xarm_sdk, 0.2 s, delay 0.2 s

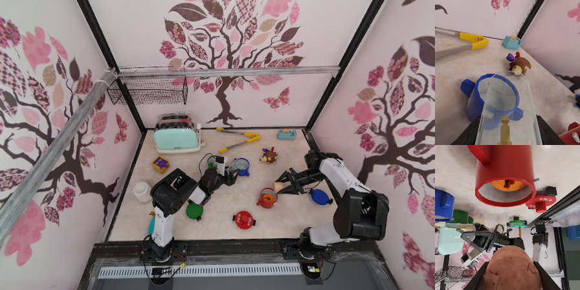R 218 -208 159, -3 78 -63, -100 -1 3, 47. L 352 -19 94, 64 -75 -18, -62 -64 45, 53. Camera -139 68 879, 65 0 -76, -2 -100 -1
right.set_servo_cartesian([217.6, -207.5, 158.8, 177.5, 51.0, -91.3])
right.set_gripper_position(416)
left.set_servo_cartesian([351.7, -18.5, 94.1, 111.8, -60.8, 21.1])
left.set_gripper_position(474)

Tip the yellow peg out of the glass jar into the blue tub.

right.set_servo_cartesian([217.6, -207.5, 158.8, 177.3, 51.0, -91.4])
right.set_gripper_position(10)
left.set_servo_cartesian([353.8, -25.4, 105.6, 126.3, -56.2, 9.1])
left.set_gripper_position(109)
